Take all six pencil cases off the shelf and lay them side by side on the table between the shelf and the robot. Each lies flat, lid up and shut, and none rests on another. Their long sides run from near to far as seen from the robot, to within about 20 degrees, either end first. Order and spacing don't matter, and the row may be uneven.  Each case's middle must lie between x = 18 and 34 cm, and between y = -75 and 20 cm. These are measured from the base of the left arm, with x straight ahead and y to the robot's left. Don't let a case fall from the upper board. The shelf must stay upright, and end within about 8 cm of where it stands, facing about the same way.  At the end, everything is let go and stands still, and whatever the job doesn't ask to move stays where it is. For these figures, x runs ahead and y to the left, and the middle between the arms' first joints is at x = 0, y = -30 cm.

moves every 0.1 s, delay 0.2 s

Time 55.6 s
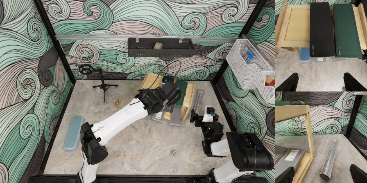C550 R598691372507511599600496493095 L532656364521572566594504467081

hold
hold
hold
hold
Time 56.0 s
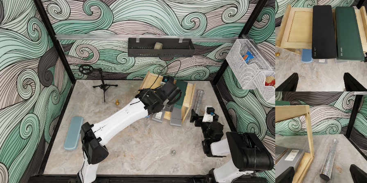C550 R598691372507511599600496493095 L532655365519571568595505468081

L503513502
L506526505500499500500
L507537509
L508539512500498499500
L509527517502498497500
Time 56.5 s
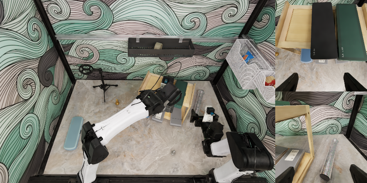C550 R598691372507511599600496493095 L532660365518571568595506469081

L510518522502498497500
L509511523502499497500
L506507525
L505500524502500497500
